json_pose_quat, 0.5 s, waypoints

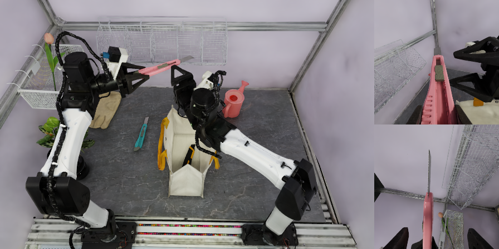R 411 51 430, 90 42 11, 15 -5 -99, 65. L 407 154 441, 42 -91 -6, -91 -41 -11, 34. Camera -106 6 921, 55 1 -83, 2 -100 0
{"right": {"position": [0.411, 0.051, 0.430], "rotation": [0.608, -0.581, 0.325, -0.433], "gripper": 0.065}, "left": {"position": [0.407, 0.154, 0.441], "rotation": [0.338, 0.592, -0.426, 0.596], "gripper": 0.034}}

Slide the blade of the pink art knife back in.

{"right": {"position": [0.446, 0.058, 0.431], "rotation": [0.623, -0.569, 0.347, -0.409], "gripper": 0.066}, "left": {"rotation": [0.336, 0.591, -0.427, 0.597], "gripper": 0.000}}
